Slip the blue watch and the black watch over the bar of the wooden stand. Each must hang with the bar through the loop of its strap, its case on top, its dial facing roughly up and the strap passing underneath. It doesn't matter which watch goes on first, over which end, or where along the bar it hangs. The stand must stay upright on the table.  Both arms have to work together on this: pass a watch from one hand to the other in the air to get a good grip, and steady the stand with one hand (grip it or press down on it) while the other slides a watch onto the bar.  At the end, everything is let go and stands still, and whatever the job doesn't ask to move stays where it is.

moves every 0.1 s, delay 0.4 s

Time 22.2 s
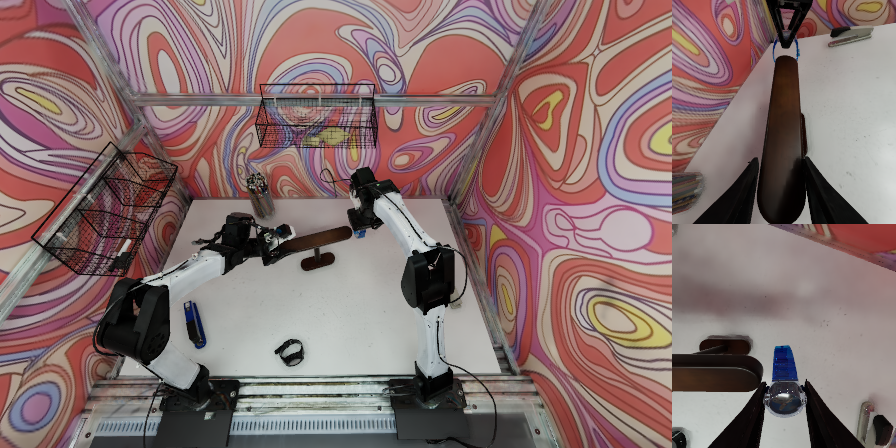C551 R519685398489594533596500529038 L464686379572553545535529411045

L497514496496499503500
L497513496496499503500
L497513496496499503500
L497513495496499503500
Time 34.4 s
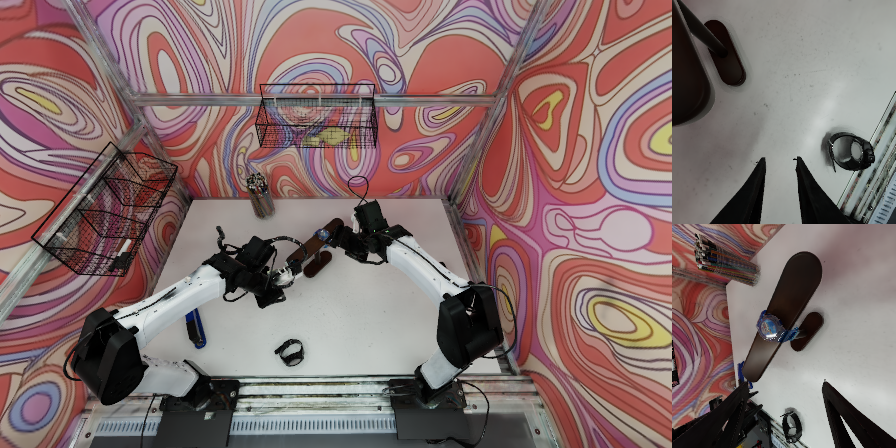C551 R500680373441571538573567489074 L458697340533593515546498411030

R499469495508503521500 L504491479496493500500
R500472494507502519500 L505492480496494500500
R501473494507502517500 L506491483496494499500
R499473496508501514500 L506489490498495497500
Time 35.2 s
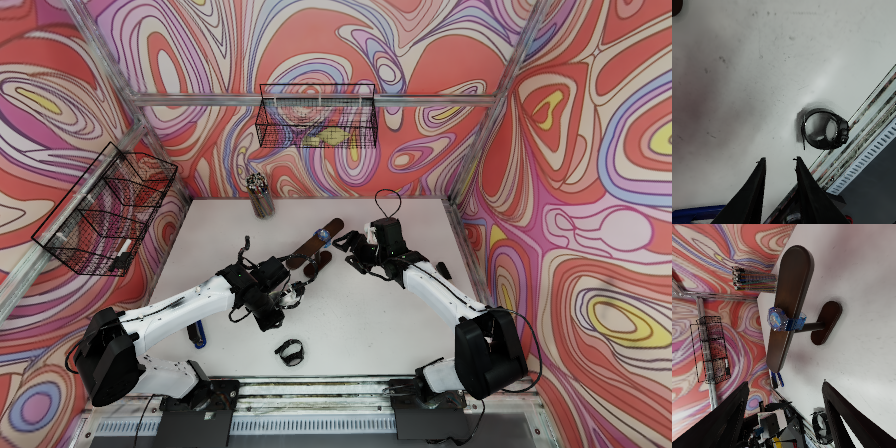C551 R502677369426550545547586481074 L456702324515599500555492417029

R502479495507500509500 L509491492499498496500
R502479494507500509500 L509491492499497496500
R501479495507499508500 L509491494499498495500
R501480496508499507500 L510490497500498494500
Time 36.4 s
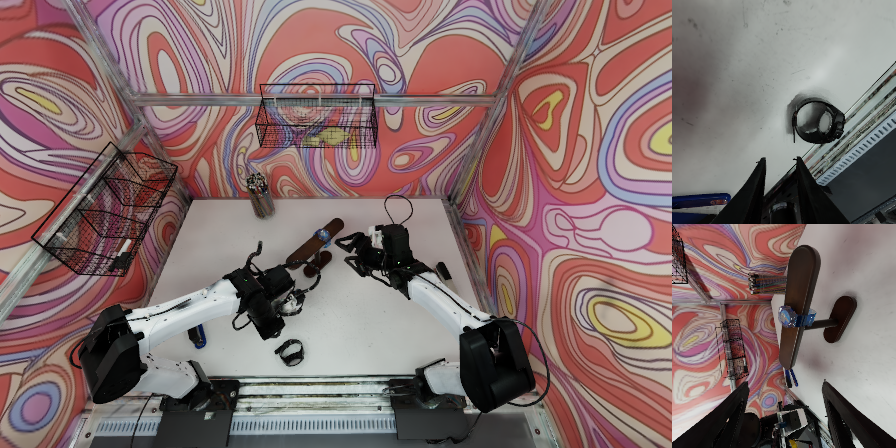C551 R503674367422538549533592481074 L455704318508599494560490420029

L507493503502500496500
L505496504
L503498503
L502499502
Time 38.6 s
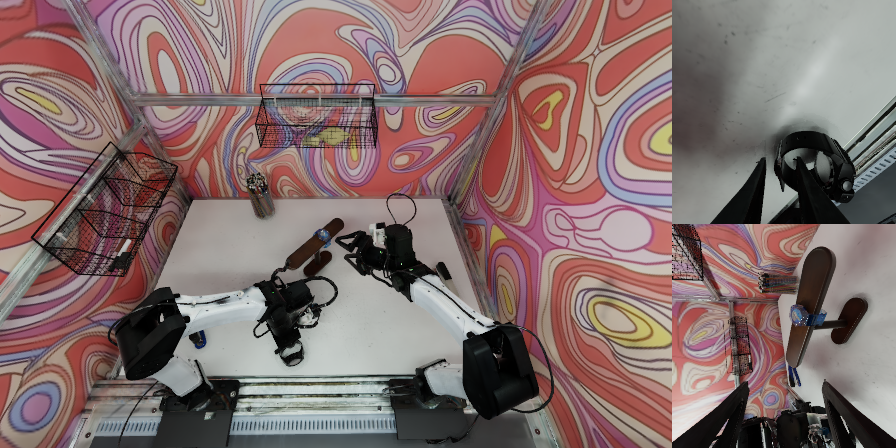C551 R503671367420534549531594485074 L465719315507599490552487416029

L490511494497500505500
L491509495498500504500
L494505497499500503500
L496502499500500502471
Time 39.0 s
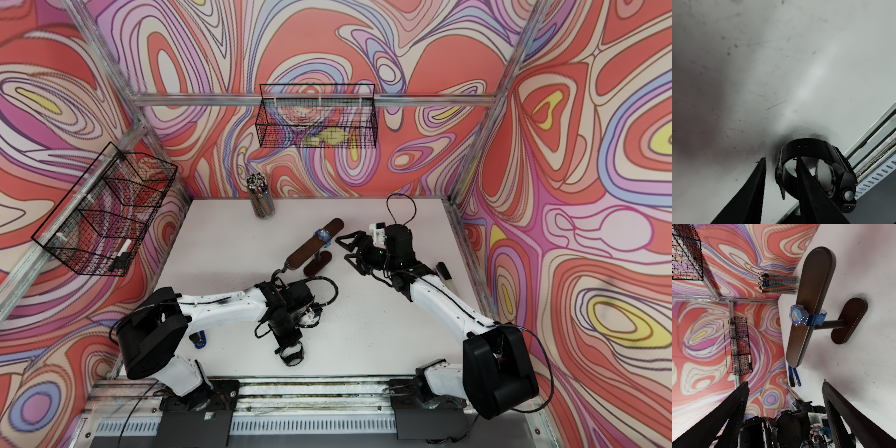C551 R503671367420534549531594485074 L466720316509599491552487416029

L498500500500500501471
L499500500500500501490
L499500499500500501495
L499500499500500501495
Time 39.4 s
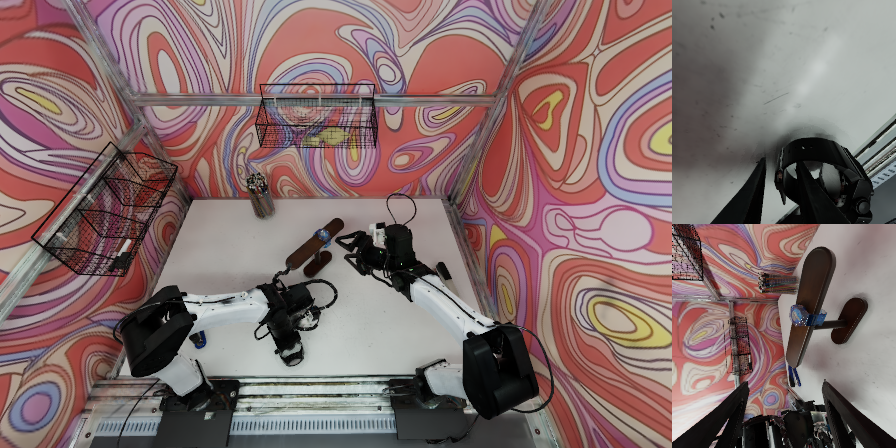C551 R503671367420534550531594485074 L464723315506599489553488416011

L499500499499500501495
R502502494 L499491499
R503505487 L500482500
R506509477 L504471504499496499495
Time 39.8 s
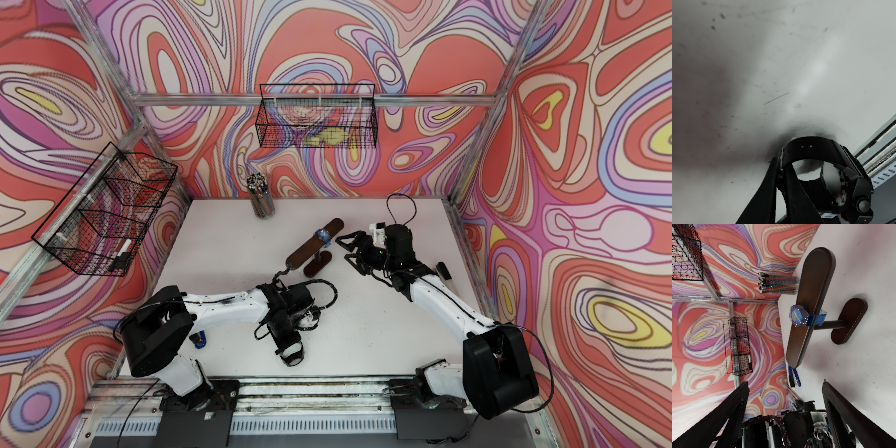C551 R503671367420534550531594485074 L464722315506599489553487416007

R507511472500500499500 L510462508500492497495
R506512470 L517460514499486496495
R504512469499500499500 L520462517498481495495
R504515469 L524466520496476494495
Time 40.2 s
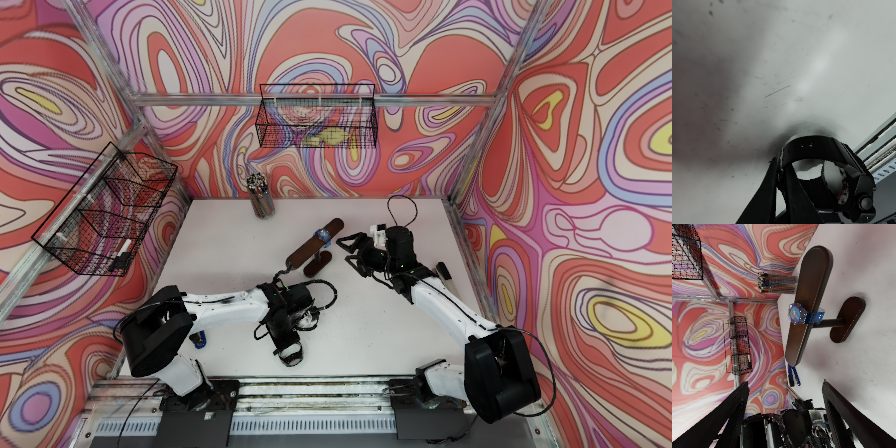C551 R504672365420534550531594485074 L463721314503599488553488416007

R505516469 L524473522494473495495
R506517470 L526477522492472495495
R506518470 L528477523492472494495
R506518469 L529475524493472494495
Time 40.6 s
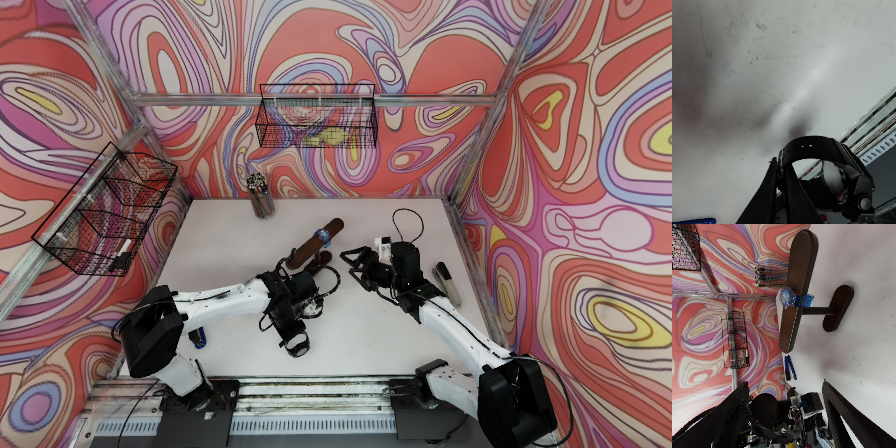C551 R507674355421534550531594486074 L468711319507599489562487423007

R506518471 L528474524493473493495
R504515479 L520480517494479494495
R503514483 L516482514494481495495
R503514485 L514484512495483496495
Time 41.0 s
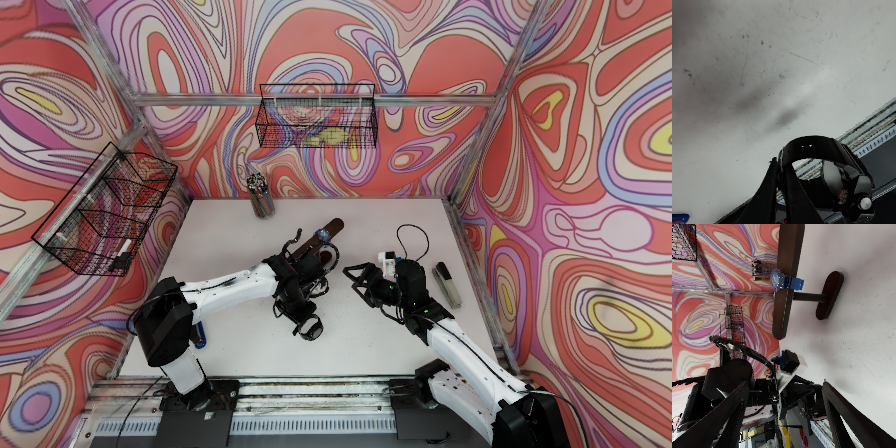C551 R509678344421534551531594486074 L477705328514598488581481445007

R503514484 L516483514496485495495
R503513486498500499500 L515484514497486495495
R501511491 L511487510497490495495
R501512492 L509488509497492496495
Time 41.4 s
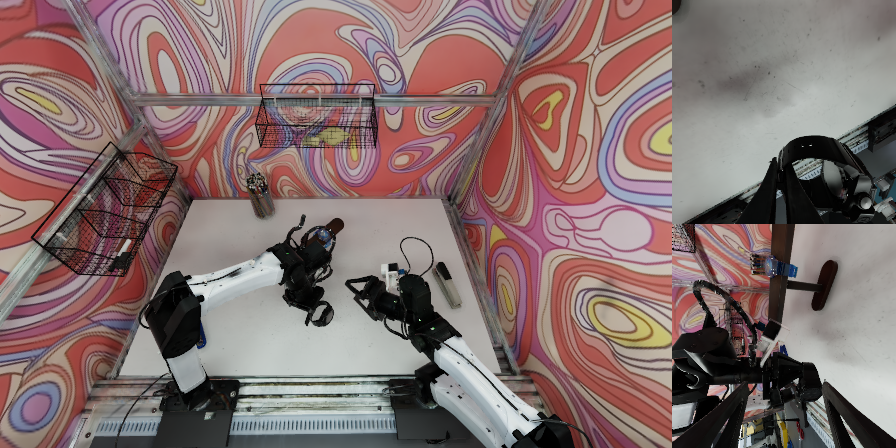C551 R510681337420533551531594487074 L483701332519597487590477463007

R501510493 L509489508498493496495
R501510492 L510488510498493495495
R501510492 L510487510499493495495
R501510492 L510487510499493495495
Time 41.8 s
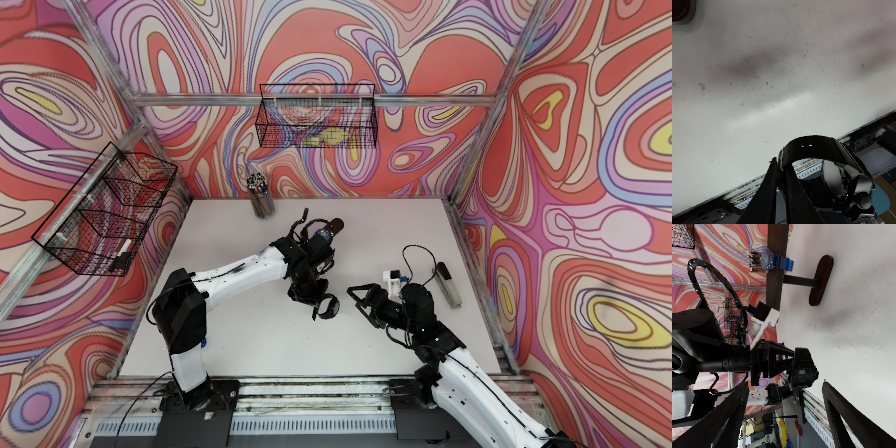C551 R511681333420532551530595488074 L486699335522597487593475473007

R501510492 L509488510499493495495
R500510494 L507489508499495496495
R500508496 L506491507499496496495
R499507498 L505491506499498496495
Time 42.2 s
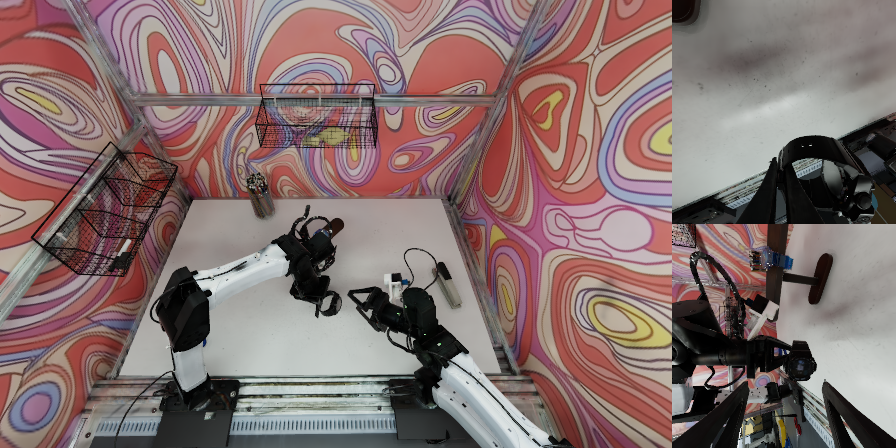C551 R511682332420532551530595488074 L487698336523596487594474478007

R500506499 L504491505500498496495
R499506499 L504491506500499496495
R499506499 L504491505500499496495
R499505499 L504492505500499496495
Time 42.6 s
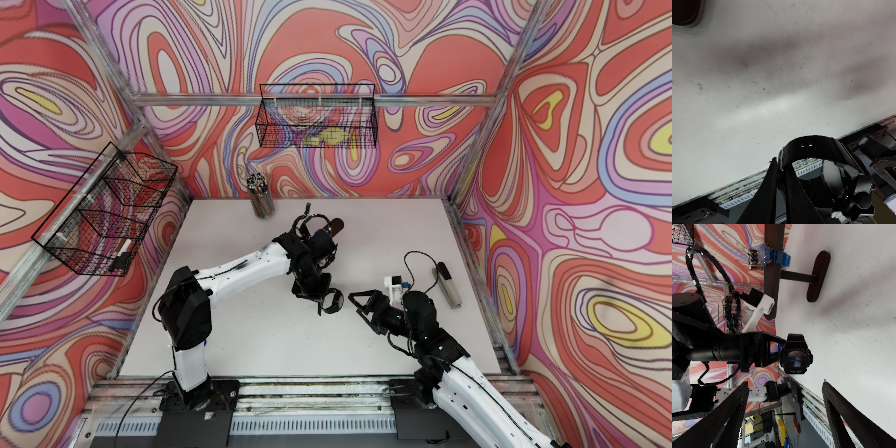C551 R512683330420532551530594487074 L488697337524596488595474482007

R499504499 L503495503
R500502500 L502498500
hold
hold
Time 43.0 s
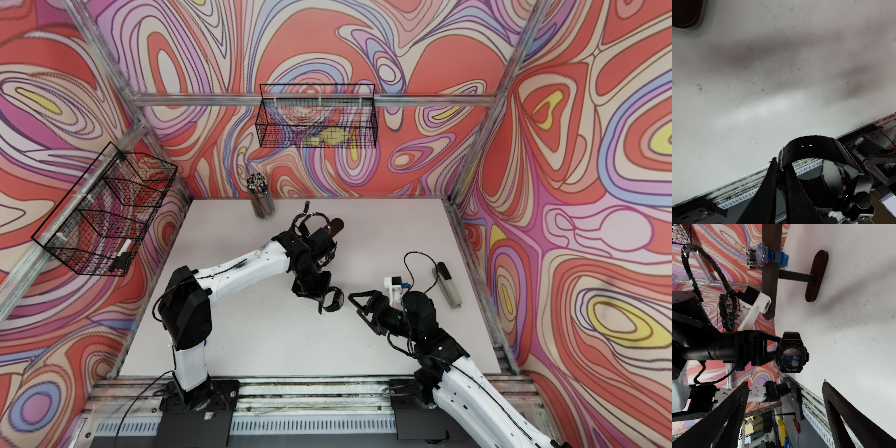C551 R512684330420533550531594487074 L489696339527596488594471483007

hold
hold
hold
R495502504500499502500
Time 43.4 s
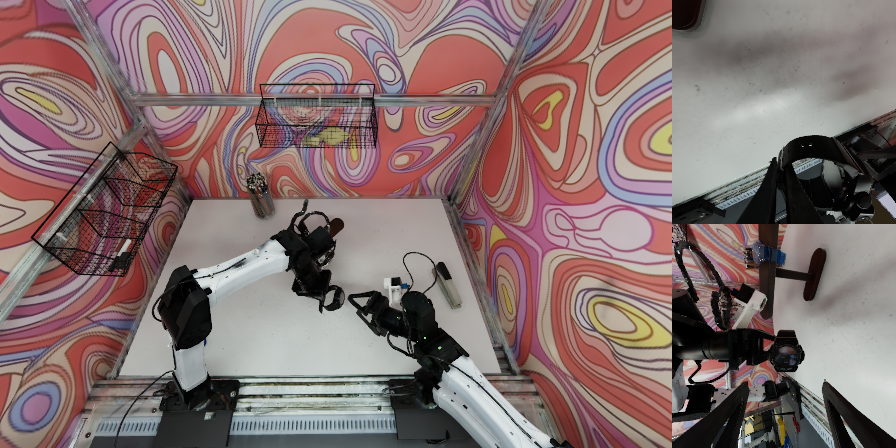C551 R512685330420534550531594486074 L489695338528595487594470484007

R490505507499499504500
R484507512499499506500
R481501513501499507500
R482492512504498508500
R484485512506499508500
R486485511507500507500
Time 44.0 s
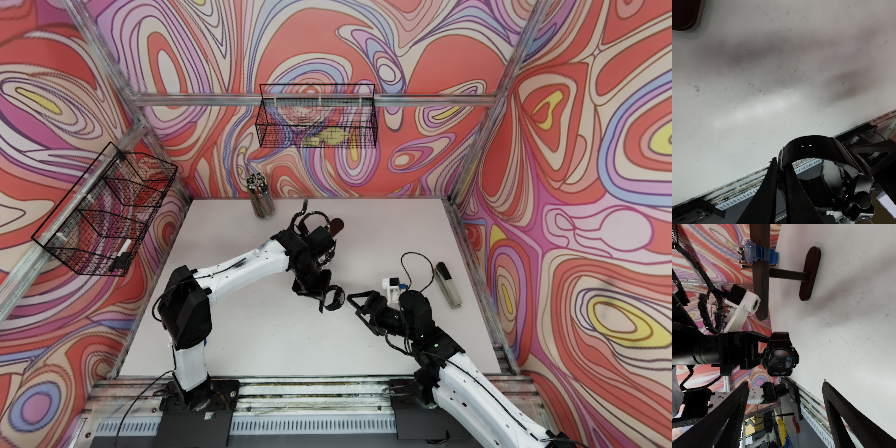C551 R511689331421536549532593482074 L489695339528595487594470484006

R487486509507500506500
R488488508506500505500
R490489507505500505500
R490490506504499504500
